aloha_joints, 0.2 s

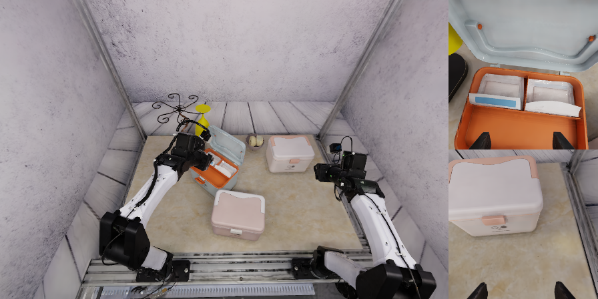R joints -11 62 57 -36 -5 -4, 329 -352 245, 75 -5 -65, -7 -100 0, 58. L joints -18 85 74 -32 12 9, 393 141 249, 62 -42 -66, -55 -84 1, 50. Camera -121 75 900, 65 -2 -76, -2 -100 1
[-0.316, 1.475, 1.286, -0.554, 0.209, 0.158, 0.55, -0.183, 1.090, 0.992, -0.621, -0.085, -0.072, 0.64]

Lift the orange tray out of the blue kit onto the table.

[-0.422, 1.483, 1.265, -0.509, -0.055, -0.109, 0.56, -0.183, 1.090, 0.992, -0.621, -0.085, -0.072, 0.65]
